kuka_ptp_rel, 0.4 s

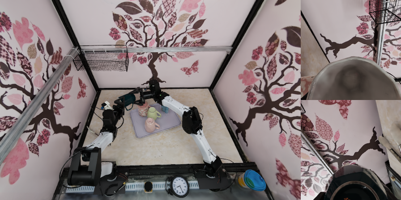R joints 36 142 129 -3 -56 98, 436 188 224, -6 99 -16, -36 -17 -92, 76. L joints -3 74 29 43 13 -81, 395 245 230, 96 -28 -2, -3 -17 99, 84. Camera -138 75 877, 64 -2 -76, -3 -100 0

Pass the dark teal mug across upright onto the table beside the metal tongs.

R: PTP_REL {A1 0.01, A2 0.06, A3 -0.17, A4 0.74, A5 -0.10, A6 -0.12}
R: GRIP(93.4)
L: PTP_REL {A1 0.19, A2 0.14, A3 -0.24, A4 0.24, A5 0.32, A6 0.19}
L: GRIP(62.8)
